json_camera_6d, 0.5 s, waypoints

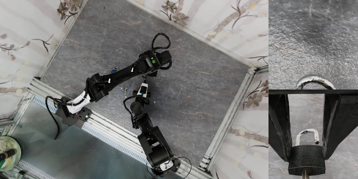R 62 -44 867, 26 -94 24, 97 26 -2, 0. L 74 -102 862, 2 6 100, 97 24 -3, 31. Camera 920, 1 -5 -100
{"right": {"position": [0.062, -0.044, 0.867], "rotation": [0.039, -0.235, -0.971, 0.965, 0.260, -0.024], "gripper": 0.000}, "left": {"position": [0.074, -0.102, 0.862], "rotation": [0.242, -0.969, 0.055, 0.970, 0.241, -0.029], "gripper": 0.031}}

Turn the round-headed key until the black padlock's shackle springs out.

{"right": {"position": [0.059, -0.063, 0.867], "rotation": [0.042, -0.230, -0.972, 0.972, 0.234, -0.014], "gripper": 0.000}, "left": {"position": [0.074, -0.102, 0.861], "rotation": [0.244, -0.968, 0.052, 0.970, 0.243, -0.029], "gripper": 0.019}}
